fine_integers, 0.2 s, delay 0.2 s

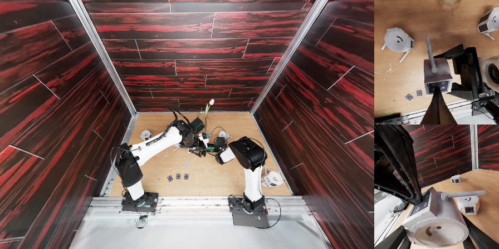R 293 17 122, -1 100 1, 94 1 -35, 72. L 277 25 173, 23 -14 -96, -5 -99 13, 0. Camera -58 26 795, 63 4 -78, 5 -100 -1
29320,1678,12197,-13422,-9375,-9369,7188,27700,2461,17258,29867,-547,3489,0

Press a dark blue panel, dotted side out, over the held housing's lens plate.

29292,1626,11191,-13821,-9111,-8903,3090,27732,2160,16944,29866,-563,3413,0
